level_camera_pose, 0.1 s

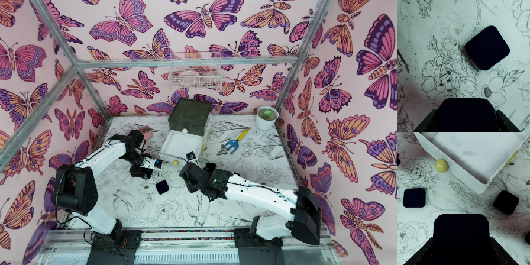R -33 723 336, -28 78 56, 90 1 43, 59. L -270 805 402, 25 97 -7, -16 -3 -99, 59. Camera 895, -2 78 63, 100 2 0
R492681334472578556590501543059 L432701350525597493484497401059

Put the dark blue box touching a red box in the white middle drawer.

R488679342483577562596500527055 L430693356525597498502497400055
